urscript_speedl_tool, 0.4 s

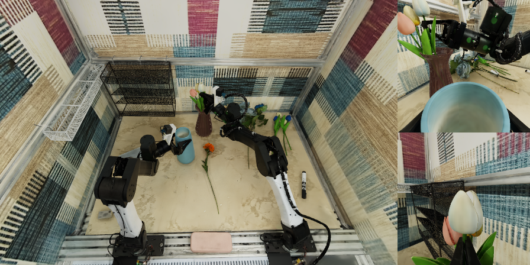R 17 602 720, -72 -32 62, 65 3 76, 4. L -70 695 536, 81 0 58, 58 -1 -81, 77. Camera 884, 0 78 62, 100 0 0

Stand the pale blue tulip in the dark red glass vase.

speedl(in_tool([0.000, -0.001, 0.001, 0.01, 0.00, 0.01]), a=5) # right
rq_move(203) # right
speedl(in_tool([0.000, 0.000, 0.000, 0.00, 0.00, 0.00]), a=5) # left
rq_move(158) # left
